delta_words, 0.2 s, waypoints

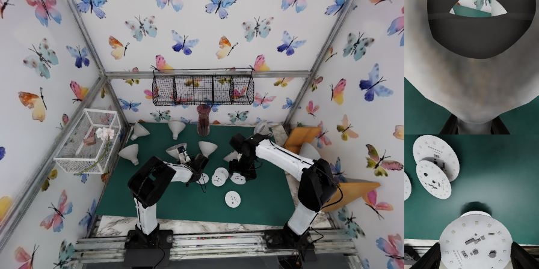R 182 756 393, -13 98 -11, 98 12 -16, 78. L -112 813 526, -45 48 75, 87 3 50, 34. Camera 885, 0 75 66, 100 -1 0

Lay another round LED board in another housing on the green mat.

R right 7 up 45 away 4 tipaway 1 cw 3 tipleft 2 close 10 L right 49 up 29 near 28 tipaway 11 cw 9 tipleft 4 close 34
